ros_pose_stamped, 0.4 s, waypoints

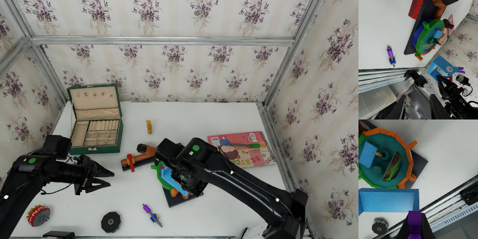R 171 -111 200, 17 -7 -98, -62 -78 -5, 8. L 188 163 205, 14 -77 -62, 60 -43 68, 31. Camera -113 -62 867, 65 -1 -76, 0 -100 2
right_pose: {position: {x: 0.1709, y: -0.1106, z: 0.2001}, orientation: {x: 0.940, y: -0.329, z: 0.092, w: 0.004}}
right_gripper: {position: 0.0080}
left_pose: {position: {x: 0.1884, y: 0.1634, z: 0.2050}, orientation: {x: 0.841, y: 0.317, z: -0.077, w: 0.431}}
left_gripper: {position: 0.0311}

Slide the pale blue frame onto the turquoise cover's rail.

right_pose: {position: {x: 0.2384, y: -0.0119, z: 0.1932}, orientation: {x: 0.993, y: -0.066, z: 0.101, w: -0.009}}
right_gripper: {position: 0.0000}
left_gripper: {position: 0.0309}
